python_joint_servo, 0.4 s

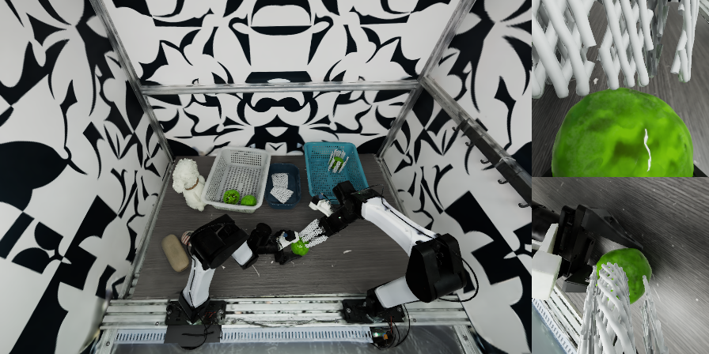R joints 17 86 63 -60 -35 -11, 234 -129 127, -8 57 -82, 48 -69 -53, 0. L joints -45 117 33 61 35 14, 221 -60 26, 11 -93 -34, -99 -12 0, 69. Camera -127 63 907, 63 0 -78, -1 -100 0
right.servo_j([0.305, 1.502, 1.093, -1.053, -0.608, -0.184])
right.gripper.move(0.000)
left.servo_j([-0.778, 2.046, 0.579, 1.072, 0.610, 0.239])
left.gripper.move(0.069)

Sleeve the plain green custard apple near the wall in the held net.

right.servo_j([0.316, 1.504, 1.096, -1.047, -0.604, -0.213])
left.servo_j([-0.778, 2.047, 0.578, 1.074, 0.612, 0.238])
left.gripper.move(0.059)
